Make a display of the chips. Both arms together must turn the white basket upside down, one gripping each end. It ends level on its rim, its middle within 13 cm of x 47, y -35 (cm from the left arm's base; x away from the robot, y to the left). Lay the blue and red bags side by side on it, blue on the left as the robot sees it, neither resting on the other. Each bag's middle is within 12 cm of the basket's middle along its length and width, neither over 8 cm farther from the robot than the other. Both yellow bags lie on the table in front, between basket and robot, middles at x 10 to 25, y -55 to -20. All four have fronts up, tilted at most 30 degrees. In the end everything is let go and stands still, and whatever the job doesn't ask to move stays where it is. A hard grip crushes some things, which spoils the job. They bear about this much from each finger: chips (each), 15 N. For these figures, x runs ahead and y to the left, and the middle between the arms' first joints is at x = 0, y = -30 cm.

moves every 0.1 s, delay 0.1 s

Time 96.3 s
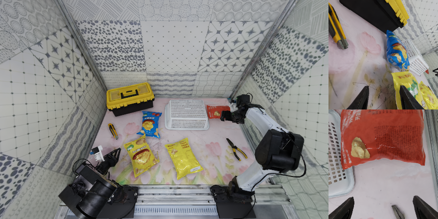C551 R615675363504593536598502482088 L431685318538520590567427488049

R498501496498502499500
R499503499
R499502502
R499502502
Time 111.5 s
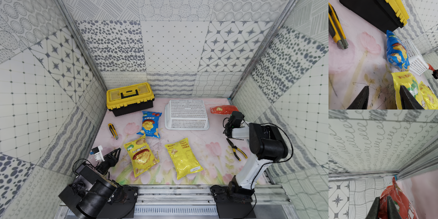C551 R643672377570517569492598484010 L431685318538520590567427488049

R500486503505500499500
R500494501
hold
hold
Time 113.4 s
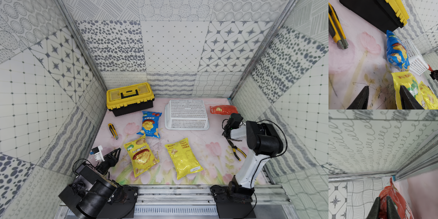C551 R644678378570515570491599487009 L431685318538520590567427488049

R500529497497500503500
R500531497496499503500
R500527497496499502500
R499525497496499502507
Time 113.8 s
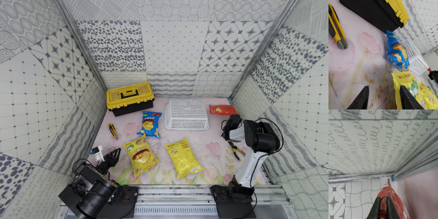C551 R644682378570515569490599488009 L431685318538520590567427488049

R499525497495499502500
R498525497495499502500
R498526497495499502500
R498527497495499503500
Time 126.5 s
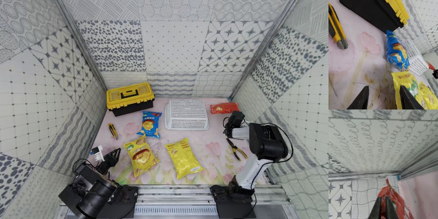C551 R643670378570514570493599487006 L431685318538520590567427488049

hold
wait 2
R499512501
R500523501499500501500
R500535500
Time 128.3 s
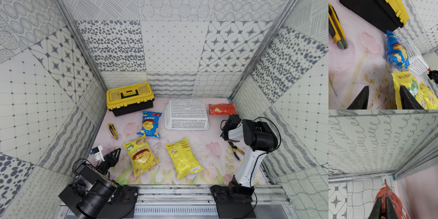C551 R643682379570513570490599492005 L431685318538520590567427488049

R499529494492500501500
R499526494493500501500
R499525494493500500532
R499525494493500500532
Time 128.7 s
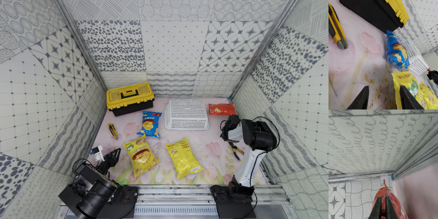C551 R643684379570513570489599492019 L431685318538520590567427488049

R499525494492500501517
R499521495493500500500
R500514495495500500500
R500510496495500500500
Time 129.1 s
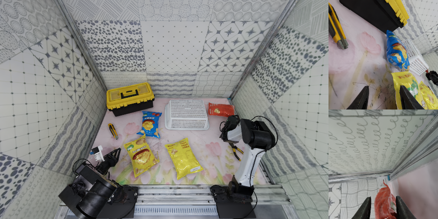C551 R643688379570516570489599489036 L431685318538520590567427488049

R500507497496500500500
R499504499
R500502499
hold
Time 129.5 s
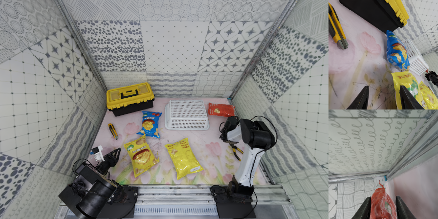C551 R643690378570518569489598486036 L431685318538520590567427488049

hold
hold
hold
hold
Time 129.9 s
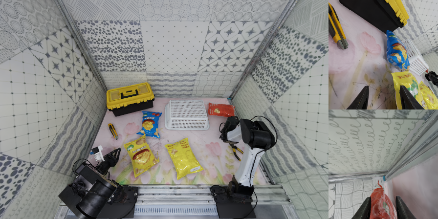C551 R643690378570519569489598484036 L431685318538520590567427488049

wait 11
R498498503501503500500
R497498505501505500500
R498498505501506500500
R497498508502508500500
R498500508501510500500
R499502506501509501500
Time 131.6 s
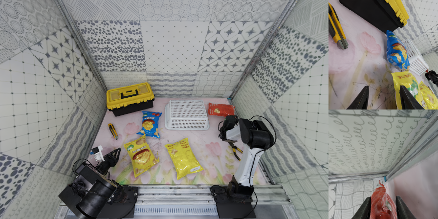C551 R642689379573518567489598485036 L431685318538520590567427488049

R501506503500507501500
R502509499499505501500
R502508500500504501495
R501506501500503501495
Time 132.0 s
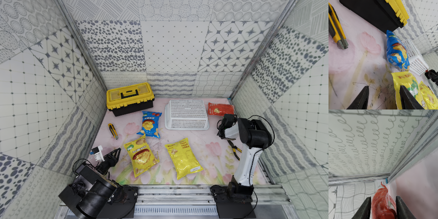C551 R642688380576518563489598486035 L431685318538520590567427488049

R501506502500503501495
R500505501500502501495
R499504501500501501495
R499502500500501501495
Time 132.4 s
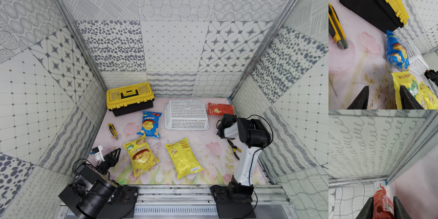C551 R642689380577518561488598486028 L431685318538520590567427488049

R500500500500500500495
R500499500500500500495
R500500500500500500495
R500500500500500500495
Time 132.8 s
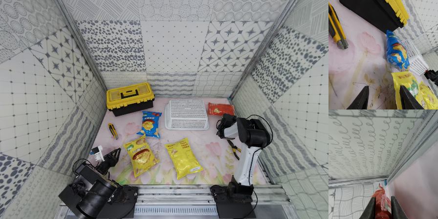C551 R642690380577518561488598486021 L431685318538520590567427488049

R500499500500500500495
R500499500500500500495
R500499500501500500495
R500499500501500500495
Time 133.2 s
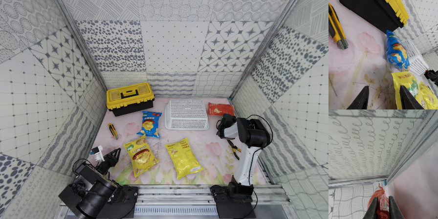C551 R642690380577519561487598486014 L431685318538520590567427488049

R500499500501500500495
hold
hold
hold
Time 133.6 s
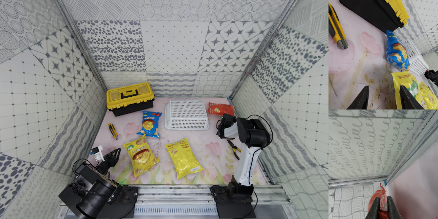C551 R642690380577519561487598486011 L431685318538520590567427488049

hold
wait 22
R500491500
R500480500500499499500
R500464500501499498500
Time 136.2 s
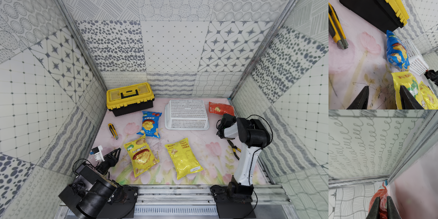C551 R642690380577518561487598487009 L431685318538520590567427488049

R500447501502500497500
R501432501504500496500
R501426501504500496500
R501443501504501496500
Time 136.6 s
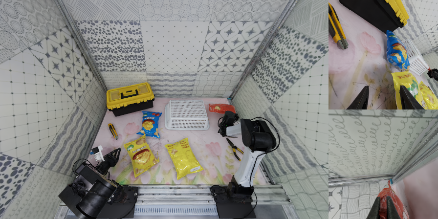C551 R642677380577517562489599487009 L431685318538520590567427488049

R501461501503501497500
R502475502503501498500
R501479502502501498500
R502477502504501498500
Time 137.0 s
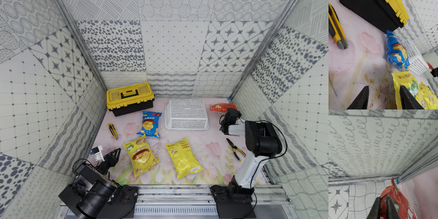C551 R642673380577517562490598486009 L431685318538520590567427488049

R502475502505501498500
R502476502505501498500
R501478502505501499500
R501485501504501499500
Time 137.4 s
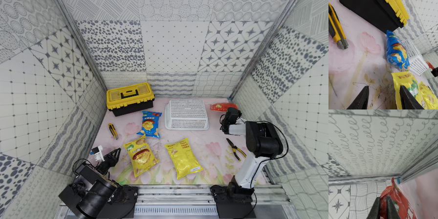C551 R642670381577515562491599487009 L431685318538520590567427488049

R501494500
R501502499
R500503499
R500503499
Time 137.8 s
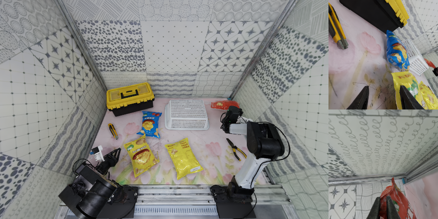C551 R642667381577513562492599489008 L431685318538520590567427488049

R500503500
R500503500
R500503500
R500502500
R500503500
R500503500
R500503500
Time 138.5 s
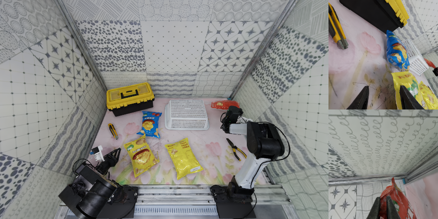C551 R642666381577512562492599490008 L431685318538520590567427488049

R500504500
R500503500
R497495503493500496500
R494487506486500491500
R491477509480499487500
R490467511478499485500
R490460508477499483500
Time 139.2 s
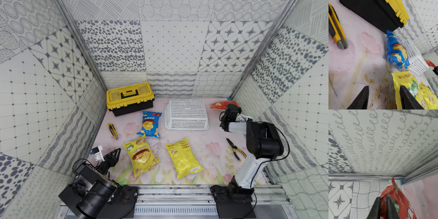C551 R640664384578514562499598479008 L431685318538520590567427488049

R490453506477499482500
R489452504476499482500
R488454503475500482500
R487459501474499482500
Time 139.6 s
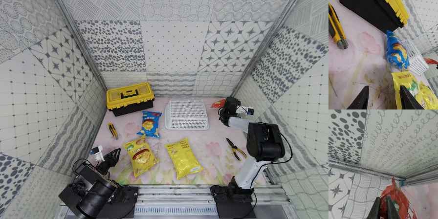C551 R636653388578513561516590460008 L431685318538520590567427488049

R487462500473499482500
R487466498473499482500
R487466498473499483500
R486467497474499483500
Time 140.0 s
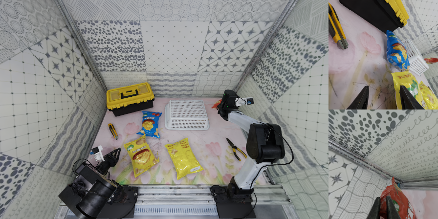C551 R630643391579515560532573439008 L431685318538520590567427488049

R485467497474498483500
R485470497474498483500
R484473497474497483500
R484476498474497483500
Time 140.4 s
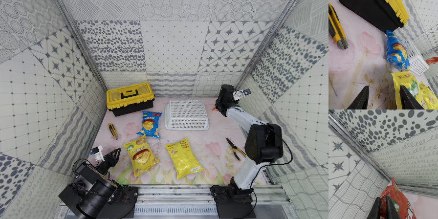C551 R625636393579516560543554428008 L431685318538520590567427488049

R483480499473497483500
R482485500473497483500
R481491502472497483500
R479500505471496482500
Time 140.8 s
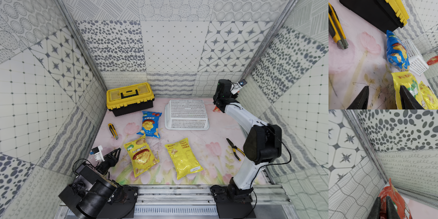C551 R618628394578516560554532422008 L431685318538520590567427488049

R478506507470496482500
R476508508470496482500
R474505508471496482500
R473503508473495481500
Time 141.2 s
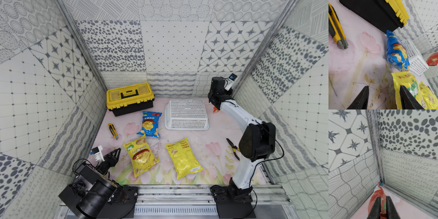C551 R610628397577518561561504421008 L431685318538520590567427488049

R472504507473495481500
R470507508473495480500
R468508509473495480500
R466511509474494480500
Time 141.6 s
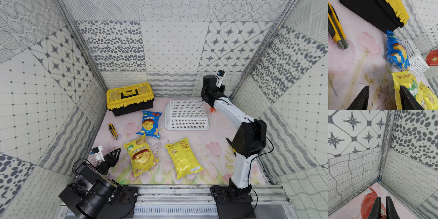C551 R599628401576519563565477428008 L431685318538520590567427488049

R465512508474494480500
R464513507475494480500
R463514507475494480500
R462516506476494479500
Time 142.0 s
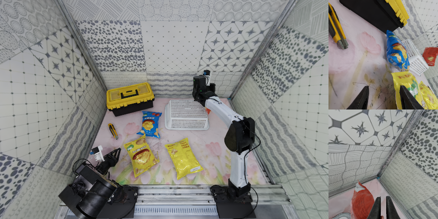C551 R586631405573519565565452441008 L431685318538520590567427488049

R462520506476493479500
R475520503480496483500
R500500500500500500500
R500500500500500500500
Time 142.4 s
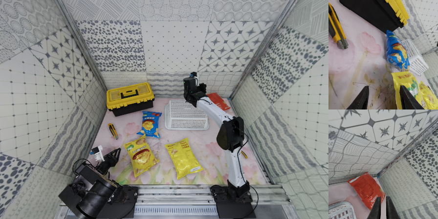C551 R574635407571519568561434456007 L431685318538520590567427488049

R501497499
R500497498
R504498499
R504498499
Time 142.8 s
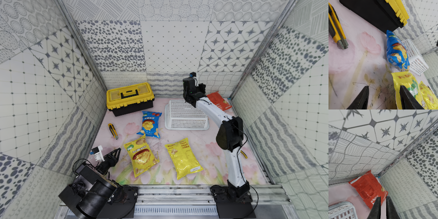C551 R573635408571519568561435455007 L431685318538520590567427488049

R500502498495496500500 L499490511499504502500
R496506498491491501500 L499481523498507505500
R494508498489489501500 L497477526498507506500
R493508495488487502500 L499474528497504505500
R493506493488486502500 L505475527495503503500
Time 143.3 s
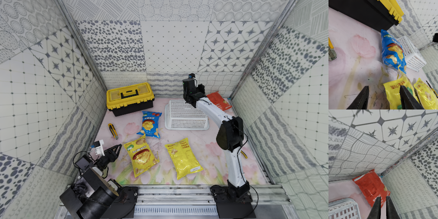C551 R572638408566523571564433462007 L433680323545522586569430482049

R492505491487486503500 L511472530495503503500
R494502492490489502500 L504479523496500503500
R494504491490489503500 L507481520495499501500
R493508489488488503500 L514482518495499499500
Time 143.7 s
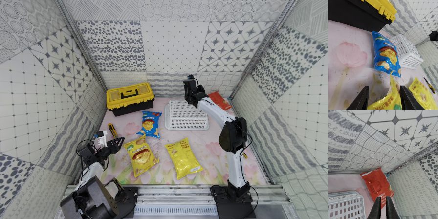C551 R569640407557532576569432476007 L438672331551526582570432477049

R492511487487487503500 L523475521495501499500
R494506489489490502500 L514479517497499500500
R494507487489490503500 L514479514497497499505
R493509486488489503500 L519481511495497497505
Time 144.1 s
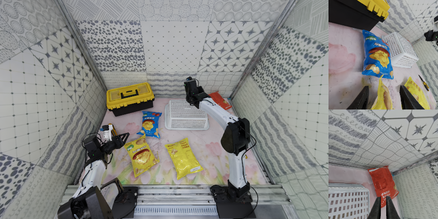C551 R566644405549540577573432489007 L446667335556528578568431476050

R492511483487487504500 L529478511495500496500
R495507485489490503500 L519480510497498498500
R495507483489490503500 L518483507496497497510
R495509481488490504500 L524486503494498495510
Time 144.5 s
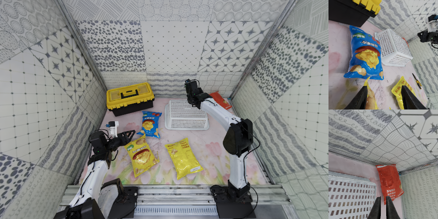C551 R564647403540549577575434502007 L456662336561529574565428476055

R495513478486488504500 L533483502493500494506
R497509482489491504500 L522485504495498496500
R496509480488491504500 L520488501494497495510
R495511478487490504500 L523492497492497495510
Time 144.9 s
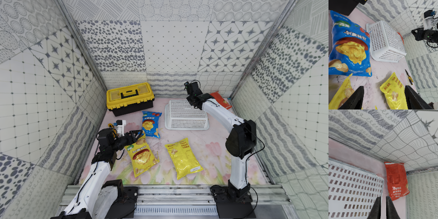C551 R561651399531557576577438515007 L468660334566531568560423478065

R495514473485489505500 L532493492490499494505
R498511477488491504500 L522494495493498495500
R498510476487491505500 L518497495491497496509
R498511474486491505500 L520499492490497496509
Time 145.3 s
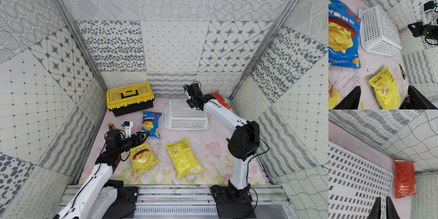C551 R558654394522566572578443528007 L478661330571535562555418484075

R498515469484490506500 L529502485487499495505
R499511474487493504500 L520499491491498496500
R499511472487493505500 L516502491491497497510
R498512470486492506500 L517506488489497498510
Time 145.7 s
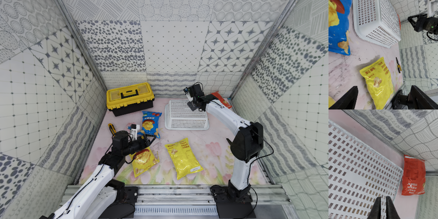C551 R557658389514574566578451539007 L487663324575539554551414491083

R499515465484491506500 L525510480487499498505
R500510471487493505500 L517508486490498499500
R500510469486493506500 L514511486489496500500
R500512466485493506500 L514516484488496501500
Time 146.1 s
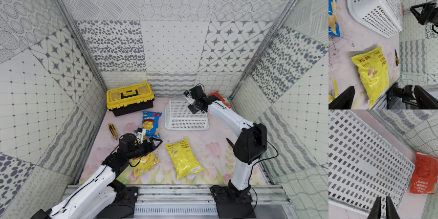C551 R556662382507581558577459548007 L496665317578543545549413499091

R501515461483493507500 L520520476486499501500
R501511467486494505500 L513517484490497501500
R501511466485494506500 L511520486490496503500
R501512464484494507500 L513522485490496504500
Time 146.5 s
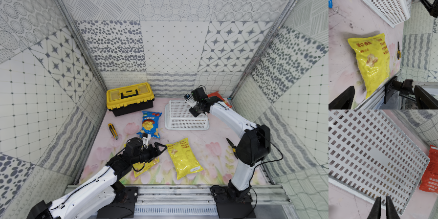C551 R556665376500587549577468556007 L502670309579549537550414507091

R502515458482494508500 L518525480488498504500
R503511465485495506500 L512519487492497503500
R502511460484495508500 L513520495494495502500
R501513456481495509500 L518522499496494502500
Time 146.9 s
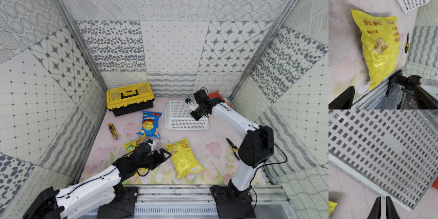C551 R556669369493592539576480562007 L507678300577558526555418516091

R502513456482495509500 L519519502497495502500
R502514452479496510500 L521515508500495500500
R503515447477496512500 L521509517503494497500
R502511454480497510500 L519499519506494495500
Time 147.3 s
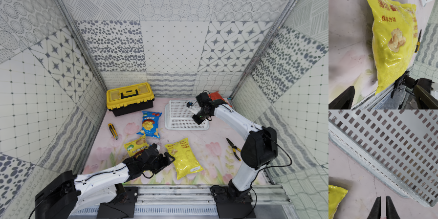C551 R557674359485596525575494566007 L512687297574564522560423522091

R502511451479498512500 L513493516506495495500
R501510449478498514500 L509486513506496494500
R502511442475499516500 L506487511505496495500
R502510440473501517500 L505490510504496496500
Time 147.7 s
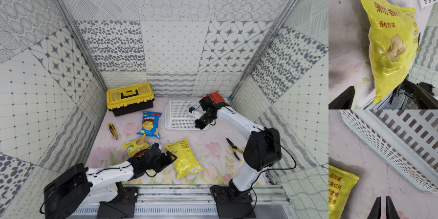C551 R558678349476597509575512566007 L515689300574563524559422522091

R500507441473502518500 L504491509504496497500
R498504442473503520500 L503493507503497498500
R496501444474504521500 L502495505
R495498446475505521500 L501497503
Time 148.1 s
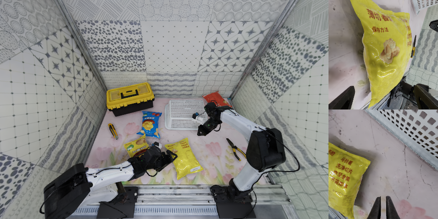C551 R560683337463592491574535558007 L516687301575560528556420522091

R494496449476507522500 L502497502
R493494452476508522500 L502498501
R493494456476510523500 L501498500
R492494459477511523500
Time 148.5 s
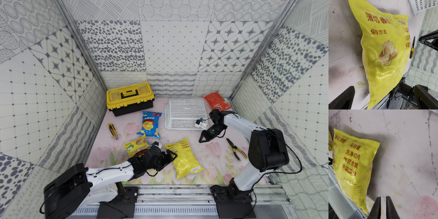C551 R561686326447582478570557544007 L516687302575560529556420521091

R491500464479510521500
R491505470482509519500
R491507477485507516500
R492506482487506513500
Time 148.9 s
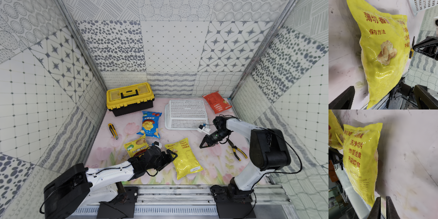C551 R560689318434570474564571529007 L516686302575560529556420521091

R493504487490504510500
R493503489492503508500
R494503490493502507500
R495504488492502506500
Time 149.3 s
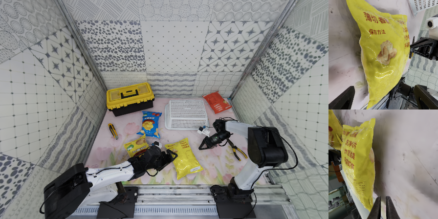C551 R560693318430566474561575525007 L516686302575560529556420521091

R495504488492502506500
R495504487492502505500
R495502487492501505500
R495499487491501505500
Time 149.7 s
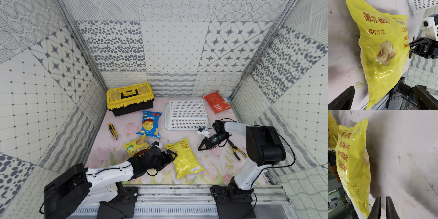C551 R560696318430566474561575526007 L516686302575559529556420521091

R496497487491502505500
R496496487491502505500
R496495487491502505500
R496494486491502505500
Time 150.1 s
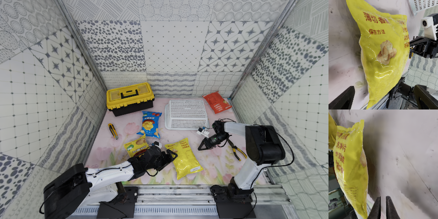C551 R560696318429566475561575526007 L516686302575560529556420521091

R496495486491501505500
R497495487492501503500
R499496491494501502500
R500497495497500501500
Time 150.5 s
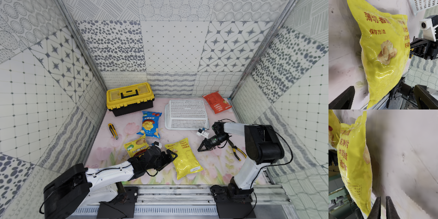C551 R558696316427562471558579521007 L516686302575560529556420521091

R501498498
hold
hold
hold
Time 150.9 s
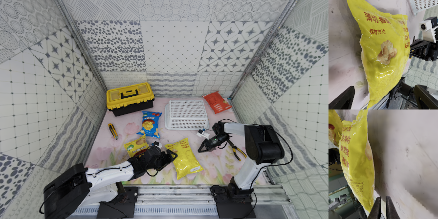C551 R558695314426560470557580519007 L516686302575560529556420521091

R500501502
R500501502
R500501502
hold
R500501502
hold
R499505503501501499500 L503505502
R498508505 L506509504500502500500
R497510504 L510512505
R496510502 L512511506
